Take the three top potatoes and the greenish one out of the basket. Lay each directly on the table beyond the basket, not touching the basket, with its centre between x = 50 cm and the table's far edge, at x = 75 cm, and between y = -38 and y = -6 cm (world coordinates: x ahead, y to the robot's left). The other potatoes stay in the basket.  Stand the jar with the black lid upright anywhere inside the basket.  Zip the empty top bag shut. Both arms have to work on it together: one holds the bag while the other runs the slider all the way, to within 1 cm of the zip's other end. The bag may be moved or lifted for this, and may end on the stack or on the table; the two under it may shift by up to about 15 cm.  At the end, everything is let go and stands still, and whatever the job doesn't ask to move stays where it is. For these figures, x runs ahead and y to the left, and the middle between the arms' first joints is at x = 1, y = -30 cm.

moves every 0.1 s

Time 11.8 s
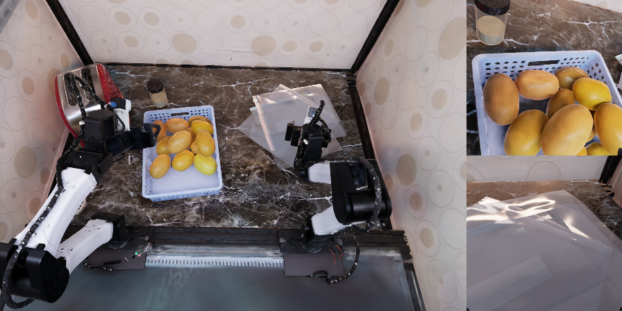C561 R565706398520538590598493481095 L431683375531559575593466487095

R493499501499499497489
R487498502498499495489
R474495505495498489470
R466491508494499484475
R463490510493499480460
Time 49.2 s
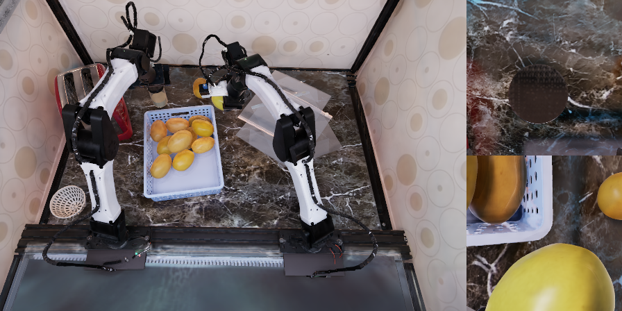C561 R491704418468592522489473596065 L427692430492588548599501516094

R496509526504494507490 L501505500
R494514530505494507490 L501504501
R493512524504495506490 L501504501
R495514521504496506490 L501503501
R494511519504497506490 L501503501
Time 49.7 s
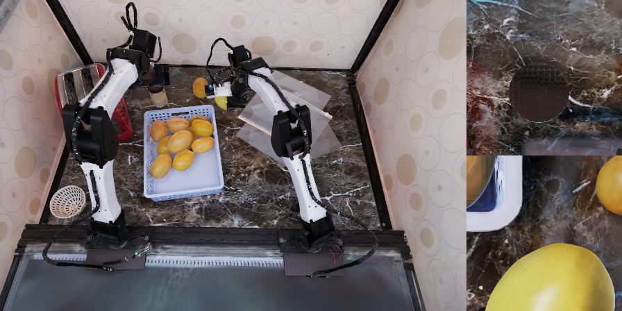C561 R493714426464591522486472595065 L427692430492588547599501516094

R491508519505497506490 L501503501
R491509517504497505490 L501503501
R491502512504497505490 L501503501
R492499509504498505490 L500503501
R492496507504498505490 L500503501
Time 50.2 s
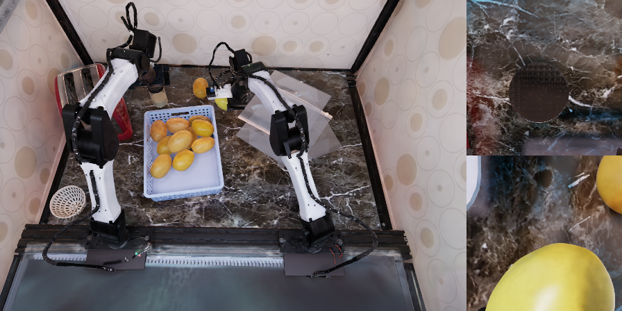C561 R492720430463590522485470594065 L427692430492588547599501516094

R492499505503499504490 L501503501
R493500503502499504490 L501502501
R493501503502499504490 L500502501
R494502502501499503490
R493501503501499503490
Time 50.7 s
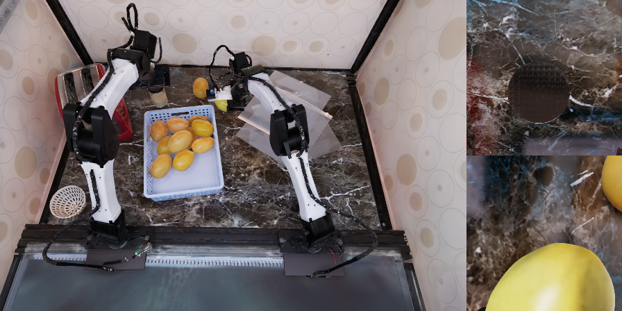C561 R492723431462589523485469594065 L427693430492588547599501516094

R493499503502499503490
R494498502501499503490
R494496502501499504490
R494495501501499503490
R494495501501499503490
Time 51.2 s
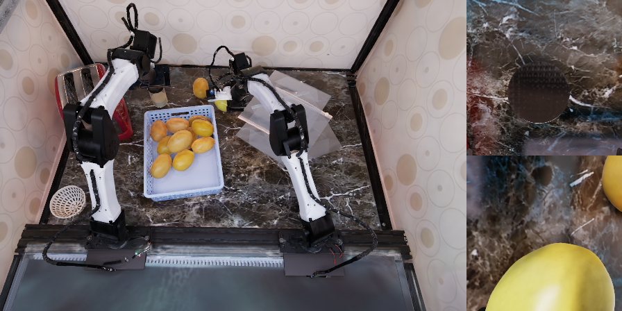C561 R492724432462589524485469594065 L427693430492588547599501516094

R495495501501499503490
R495495501501499503490
R496496501
R498497500
R499498500
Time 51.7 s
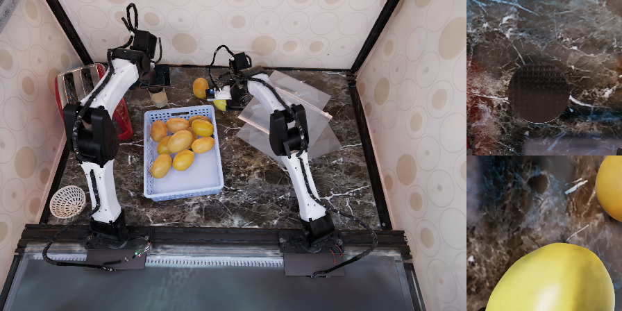C561 R490724432459588524485468593065 L427693430492588547599501516094

R500498499
R500497500
R500497500
R500496500
R500496500
R500496500
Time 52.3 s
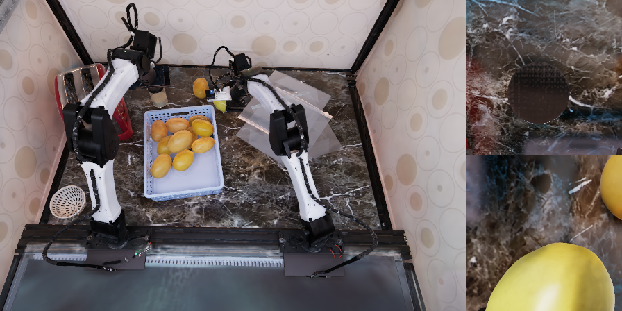C561 R491725432459588523485468594065 L427693430492588547599501516094

R500495501
R500495501
R500495501
R500495501501500500525 L499509506
R500495501501500500525 L497519513
R503488499501500500521 L495532519500499499495
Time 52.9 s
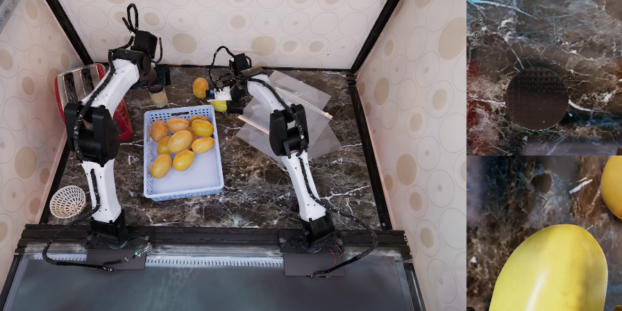C561 R491725432459588523485468594088 L427695432492588547599501516093

R505480497 L493541523500499499495
R505481497 L494530517
R509472492 L496527516
R512467487 L498525515
R512474486 L499523512
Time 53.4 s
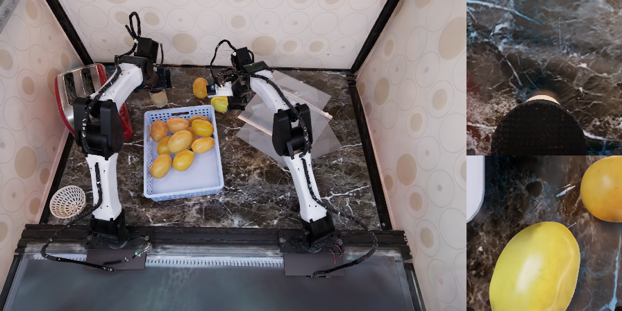C561 R492715430458587526485465593088 L425707438491587548598500518090

R507480485497503498500 L498526512499501500494
R502489484496506497500 L497525513499501500494
R500497482494509496500 L498517511500501500460
R499498481494511496500 L498509508501501499460
R497494481495512496500 L499500505501501499460
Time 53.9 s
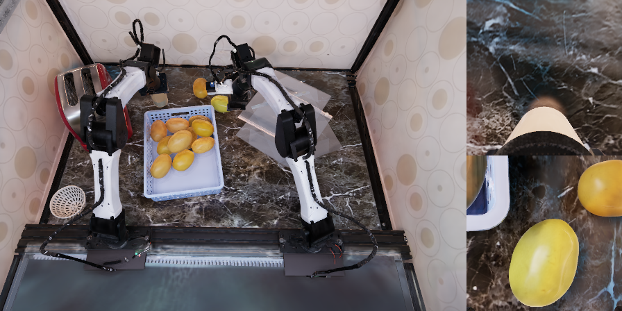C561 R492709426461588526490468594088 L424715441491588546598500517059

R497490483496513496500 L500499504501501500460
R497489484497514496500 L500488502501501500460
R498491482497514496500 L500477499501501500460
R499495482496513496495 L501464493
R499496484497512496495 L502453487
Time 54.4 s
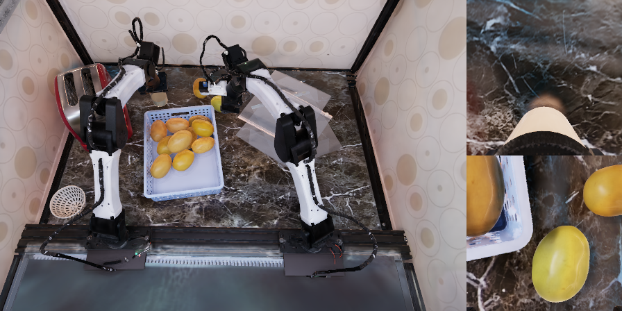C561 R489705420466590528501471596085 L424713440492589544599501517059

R499496487498511496500 L503447484
R500497487498511496500 L506436479504501500490
R500496487498511497500 L507428477506500499490
R500496487498511497500 L509427474507500499490
R502497490498509497500 L509441478506500500490
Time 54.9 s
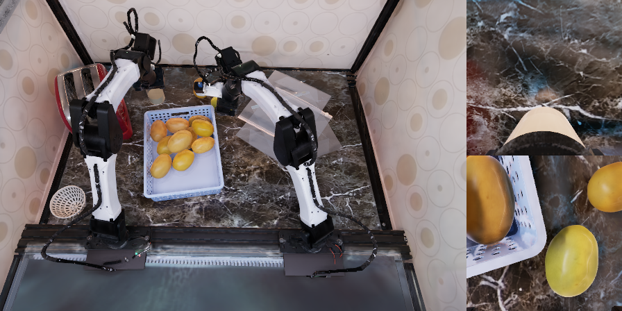C561 R487702415471591530510472596084 L426698433492589544599501516059

R501497491499508497500 L509451473504500500490
R501498489499508497500 L508459467
R500497487499509497500 L508459460
R500497489499508497500 L506463467
R499496490500508497500 L506466465503498501490
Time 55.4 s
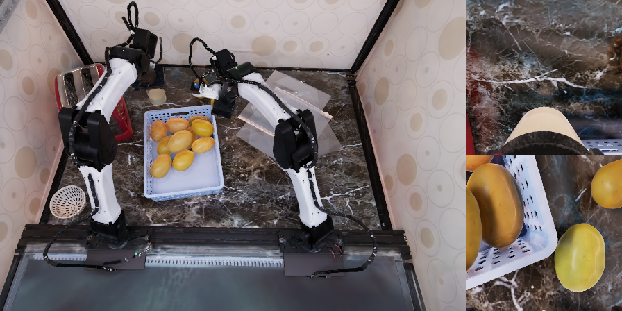C561 R486701412474591531516473595084 L430688423494589545599500514059

R500497489500509497500 L506472461503498501490
R500497488500510497500 L507477454
R499496486500510497495 L510478452503499501490
R498495487500510497495 L510479453505499500490
R499495487500510497500 L509483455505499500490
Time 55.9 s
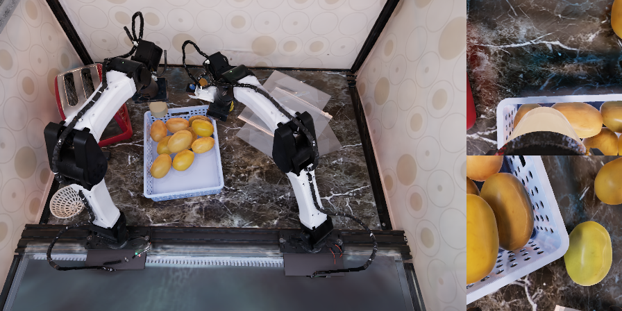C561 R483699407477592533523472593080 L435685406494590542599501512059

R500497487500510497500 L508485458506498500490
R501497487500511497500 L509485460506498500490
R501498487500511497500 L509487459506497500490
R501499491500509497500 L505486470506497500490
R502499491500509497500 L504488469505497500490
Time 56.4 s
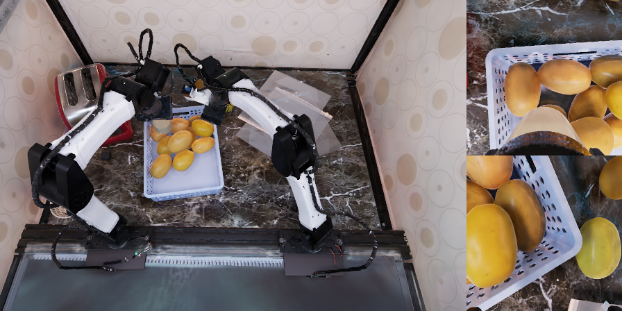C561 R481698403481592534530473591080 L440684390495590544600501509059

R502499490501509497500 L504490465505497501490
R501498488501509498500 L505493457504497501490
R501498490501508498500 L504491465504497501490
R500497491502508498500 L501491466504496500490
R500497492502509498500 L501493464503496501490
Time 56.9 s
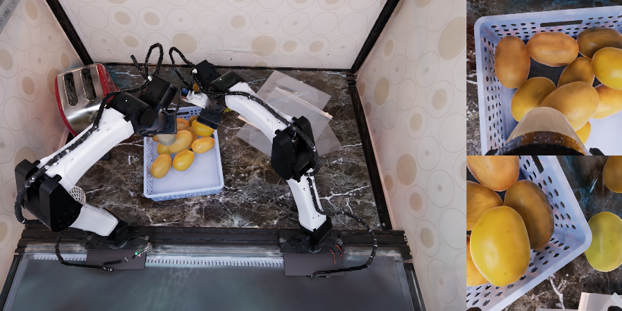C561 R480697400483592535536472589080 L445683378497589546600500507059

R500498489502510497500 L501496456502496502490
R501498491501508498500 L500494464502497501490
R502499491501508498500 L498498466503496501490
R502499491502509497500 L497503464503495502490
R501500489502510497500 L499507458503495503490
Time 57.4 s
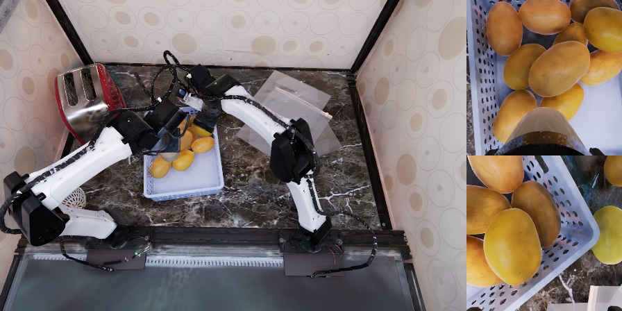C561 R478696396486592537543471586080 L450684362497589546600500505059

R501500491502508497500 L497503469502496502490
R501500490502508498500 L493512478503494501490
R502499490502508498500 L490522483504493501490
R502499490502508498500 L492526482504495502490
R500498488502506498500 L496528486504496500490
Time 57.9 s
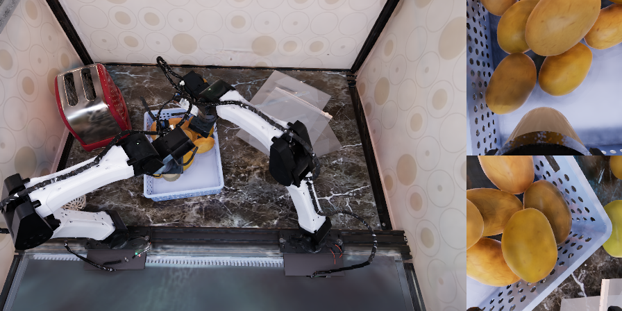C561 R476696391488592538547471583080 L451694351494590543600503506059

R500499488502505497500 L498526494506495499490
R501500490502504497500 L497524497506495498490
R503500493502504497500 L498520500506496499490
R505500496502503497500 L498516503507497498490
R505499499502503498500 L498514504507497499490
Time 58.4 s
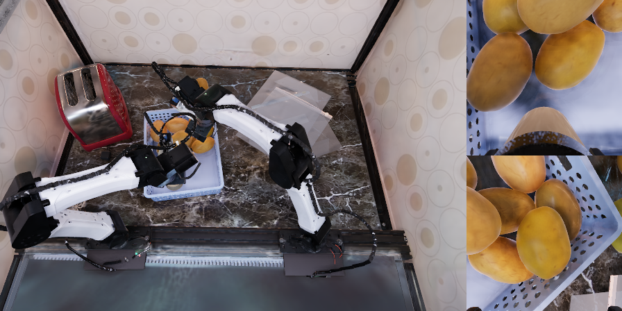C561 R474697388489592539548471582080 L451706348495590544600502508059

R505499500502503498500 L497510503506498500490
R505499500502503498500 L497507503505498500490
R505499500502503498500 L496506504505498501490
R505499500502502498500 L494508503504498502490
R503499500502502498500 L493509502504498502490
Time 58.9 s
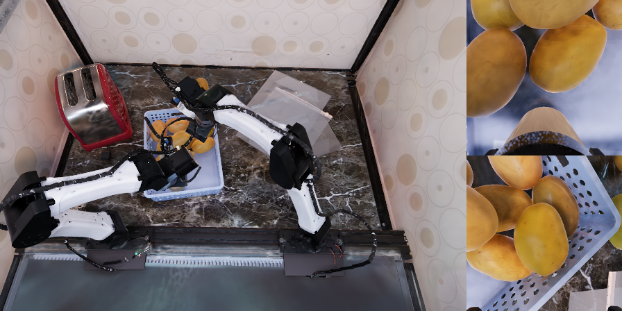C561 R475696388491591540550470581080 L452710349496589545600500508059

L493508502504498502490
L494508502504498502490
L494505503504498502490
L494503502503498503490
L494500502503498503490
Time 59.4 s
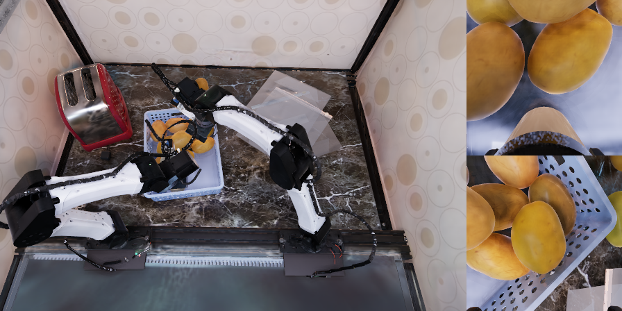C561 R475696388492591541550468580080 L452713349496589545600500508059

L493499502503498503490
L493498502503498503490
L493498502504498502490
L494498501503498502490
L495499500
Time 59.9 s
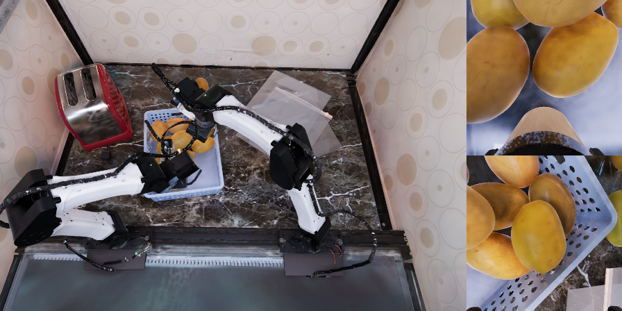C561 R475696388492591541550468580080 L451713349494588547600501510059

L496498500
L497499499
L498499499
L498500499
hold
